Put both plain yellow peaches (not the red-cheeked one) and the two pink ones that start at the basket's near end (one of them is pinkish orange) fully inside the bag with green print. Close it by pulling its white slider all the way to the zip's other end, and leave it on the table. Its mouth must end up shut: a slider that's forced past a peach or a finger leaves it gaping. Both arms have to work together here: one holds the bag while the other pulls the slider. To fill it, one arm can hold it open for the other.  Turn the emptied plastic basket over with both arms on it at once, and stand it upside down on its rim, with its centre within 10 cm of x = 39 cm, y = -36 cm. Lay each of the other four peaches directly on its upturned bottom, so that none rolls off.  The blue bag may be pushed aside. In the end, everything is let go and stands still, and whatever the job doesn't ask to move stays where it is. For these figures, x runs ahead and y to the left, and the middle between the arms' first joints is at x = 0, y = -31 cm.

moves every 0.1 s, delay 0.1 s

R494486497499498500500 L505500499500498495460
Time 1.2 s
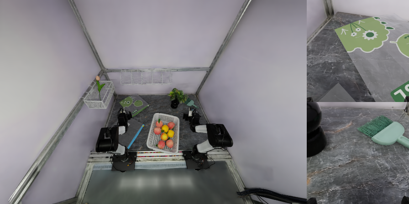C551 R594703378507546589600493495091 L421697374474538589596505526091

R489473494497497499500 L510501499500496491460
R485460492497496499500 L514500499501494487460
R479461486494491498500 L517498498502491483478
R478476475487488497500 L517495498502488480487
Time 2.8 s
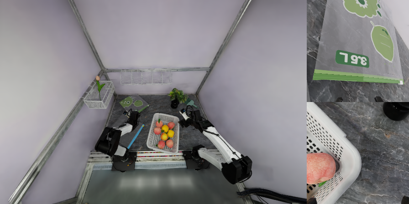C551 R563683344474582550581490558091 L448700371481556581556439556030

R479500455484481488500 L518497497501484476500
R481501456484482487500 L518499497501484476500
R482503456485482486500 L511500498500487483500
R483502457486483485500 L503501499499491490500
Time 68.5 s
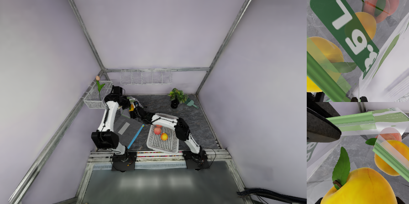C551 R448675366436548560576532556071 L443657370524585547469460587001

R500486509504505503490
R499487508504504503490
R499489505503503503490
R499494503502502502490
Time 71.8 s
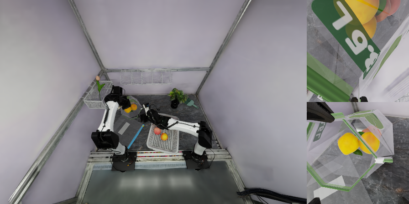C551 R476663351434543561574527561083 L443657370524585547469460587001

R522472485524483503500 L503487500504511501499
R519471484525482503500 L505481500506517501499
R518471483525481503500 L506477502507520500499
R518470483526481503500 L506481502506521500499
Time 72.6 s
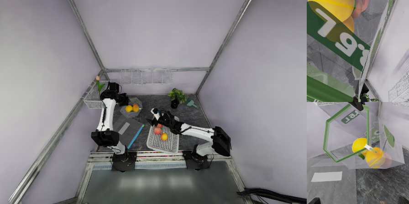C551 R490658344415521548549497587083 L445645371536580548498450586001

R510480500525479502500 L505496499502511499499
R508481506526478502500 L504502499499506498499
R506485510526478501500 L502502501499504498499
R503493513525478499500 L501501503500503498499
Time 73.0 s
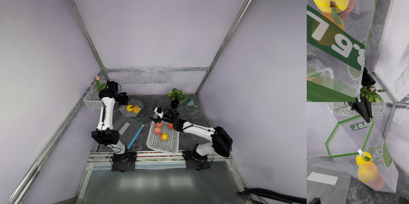C551 R494655348407511536533478592083 L446644370539580546505449586001

R501492514524477499500 L501501503
R499484506520482501500 L501500503
R500481505519483502500 L501499502
R501484504518484502500 L501499502
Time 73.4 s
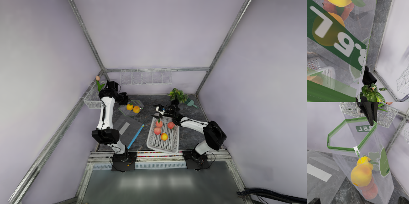C551 R494656353403508522518463591083 L446644371541579545506449586001

R502488509517485501500
R503493508512490500500
R502494503510491500500
R501492502509492500500
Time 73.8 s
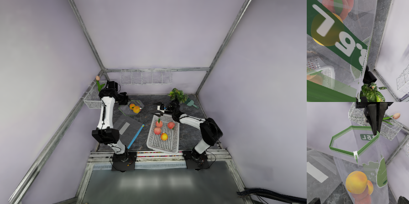C551 R495654356401505512508452587083 L446644371542579545506448585001

R502493506509492500500
R503495509508493500500
R503496509508493500500
R503497508508493500500
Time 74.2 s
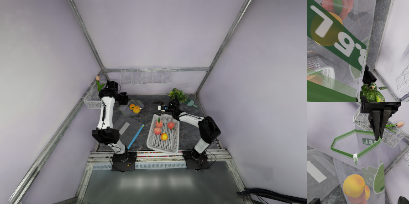C551 R495654359400503505503445584083 L446644371542579545506448585001

R502496505506495500500
R502496503504497500500
R501496501
R501496502
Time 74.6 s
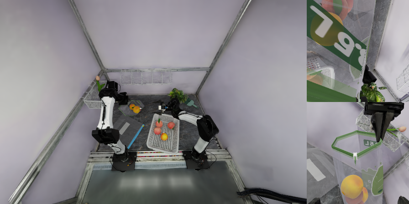C551 R496654359400503502500442581083 L446644371542579545506448585001

R501496503
R501496503
R501497503
R501500503
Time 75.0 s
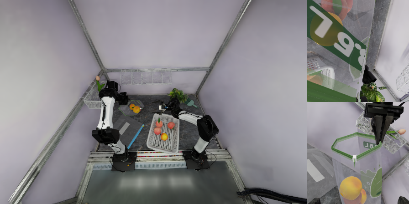C551 R496652359400502501500440580083 L446644371542579545506448585001

R500503501
R500503501
R500503500
R500502500
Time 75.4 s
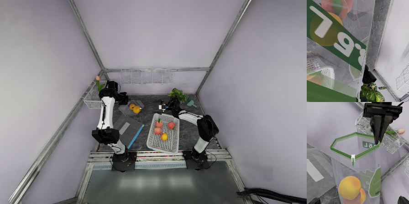C551 R496652360400503501499441580083 L446644371542579545506448585001

hold
hold
hold
R488504501502500501460
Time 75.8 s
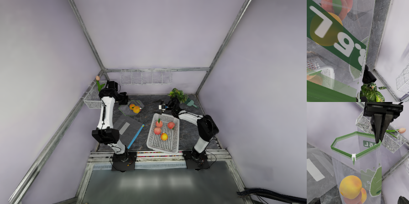C551 R496653360400503501499441581083 L446644371542579545506448585001

R477508502505499502460
R466510502507499502466
R463507500509500503486
R472499499509501503493
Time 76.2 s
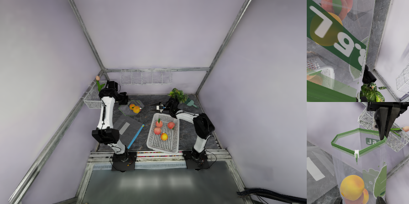C551 R490658361400504499497440580034 L446644371542579545506448585001

R477492501508502504500
R480490502507502504500
R479492502505502503500
R482495500504502502500
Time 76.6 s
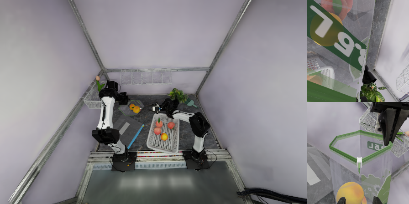C551 R482658361400502499498436577031 L446644371541579545506448585001

R484496499503502502500
R487496500502502501500
R487497501
R487497500
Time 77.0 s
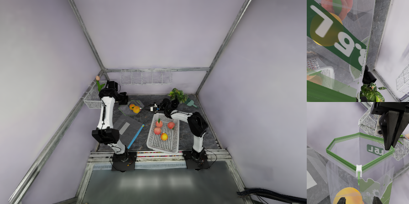C551 R479657361400501499498434575031 L446644371541579545506448585001

R486499500
R486500499
R488500499
R492500499
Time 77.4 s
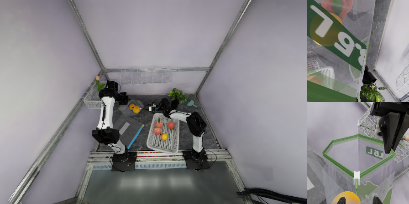C551 R476657361400501499498434575031 L446644371541579545506448585001

R494500500
R496500500
R496500500
R496499499
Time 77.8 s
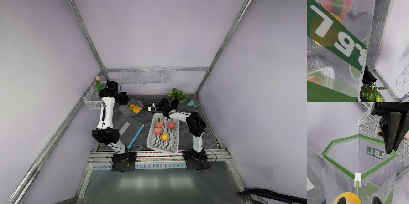C551 R475657361400501499499434575031 L446644371541579545506448585001

R496500499
R497499499
hold
hold
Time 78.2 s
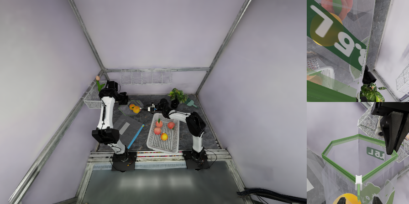C551 R474657361400501500499434575031 L446644371541579545506448585001

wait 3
R497501501
R495502502
R492503502
R491504501
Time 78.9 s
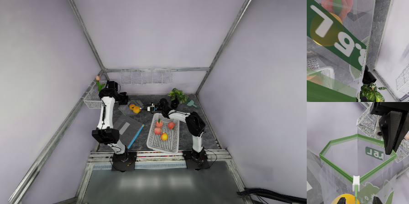C551 R473657361400501501500434575031 L446644371541579545506448585001

R491504501
R494503501
R497502501
hold
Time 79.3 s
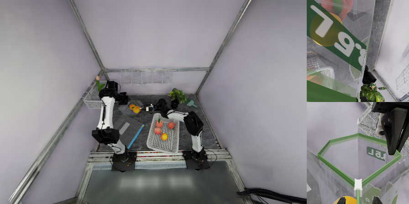C551 R471658362400501500499434575031 L446644371541579545506448585001

hold
hold
R500500500500500500470
R500500500500500500470
R500500500500500500488
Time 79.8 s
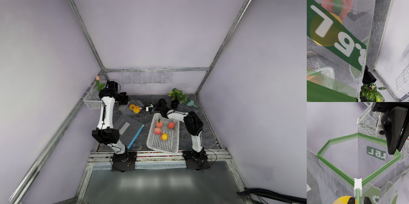C551 R471658362400501501500434575001 L446644371541579546505448585001

hold
hold
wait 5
L500501499499500500529
L500501499499500500529
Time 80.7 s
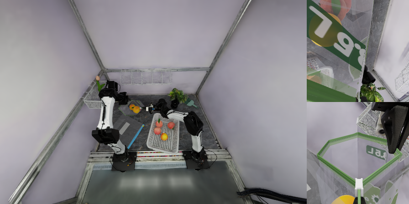C551 R471658362400501501500434575002 L446644371541579546505448585005

L500501499499500500520
hold
hold
hold
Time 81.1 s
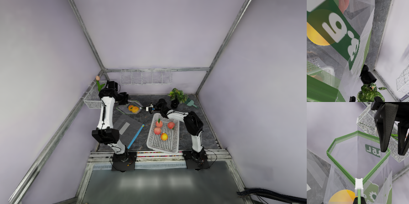C551 R471658362400501501500434575002 L446644371541579545506449586029

hold
hold
L504491492502499502500
L508481483503498503500
L513478474505496505500
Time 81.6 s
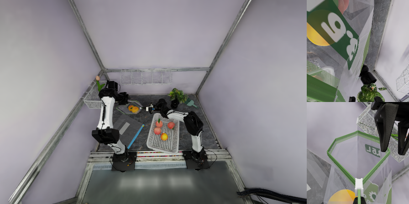C551 R471658362400501501500434575002 L446644371541580545506449586029

L518474466508495506500
L520484464509493506500
L520498468509491507500
L517508478508490506500
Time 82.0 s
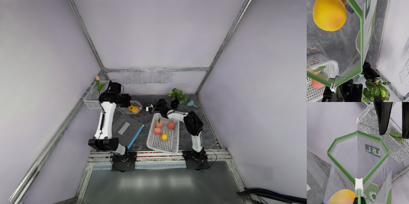C551 R471658362400501501500434575002 L455639358535579550509444582029

L514510488508490506500
L508506495509490505500
L502501500508491503500
L501498500507492502500
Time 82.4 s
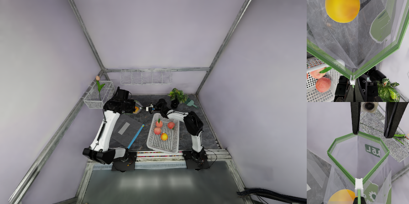C551 R471658362400501501500434575002 L461644353528579554510441580029

L501498499507493501500
L504500496506494501500
L503500495506495501500
L502498496506495501500
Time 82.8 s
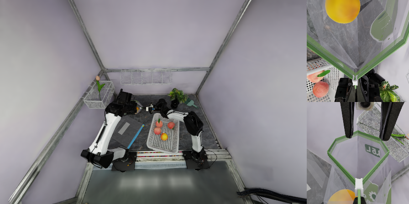C551 R471658362400501501500434575002 L462644351524578558509439579029

L502499496505495501500
L503500496505495501500
L501500497505496501500
L498499498504496500500
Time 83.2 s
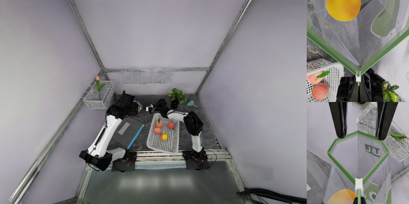C551 R471658362400501501500434575002 L464645350521577560509437577029

L497497500504496499500
L497497500503497499500
L498498500503498499500
L498498499503498499500
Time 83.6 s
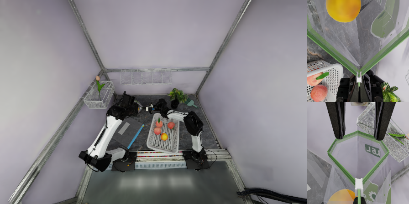C551 R471658362400501501500434575002 L464645350520577561508437577029

L499498499502498499500
L500497500
hold
hold
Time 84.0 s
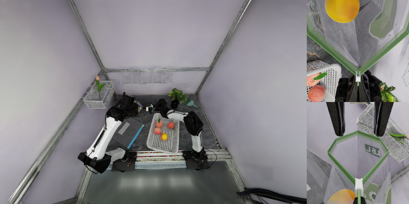C551 R471658362400501501500434575002 L464645350520575563506435576029

hold
hold
L503507505
L506514511
L508519514
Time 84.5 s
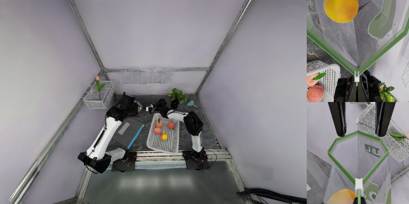C551 R471658362400501501500434575002 L464645350520575563506434575029

L508519516
L508515515
L505509511
L504508509
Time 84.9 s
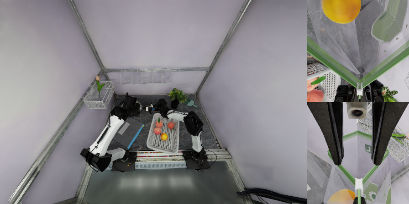C551 R471658362400501501500434575002 L466650354520575563506435576029

L504508508
L504510508
L504512508
L504512508
